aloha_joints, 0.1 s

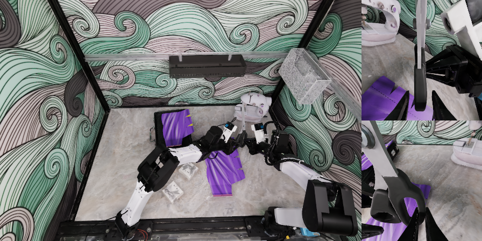R joints -8 78 36 3 -30 -7, 368 -270 125, 74 40 -54, 34 -92 -20, 10. L joints -50 128 87 19 22 -17, 351 -211 132, 28 -90 -34, -83 -40 40, 36. Camera -116 75 884, 64 -1 -77, -2 -100 -1
[-0.869, 2.227, 1.516, 0.334, 0.376, -0.295, 0.38, -0.134, 1.364, 0.635, 0.051, -0.516, -0.128, 0.11]

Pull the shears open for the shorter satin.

[-0.869, 2.227, 1.516, 0.334, 0.375, -0.295, 0.00, -0.134, 1.364, 0.635, 0.051, -0.516, -0.128, 0.00]
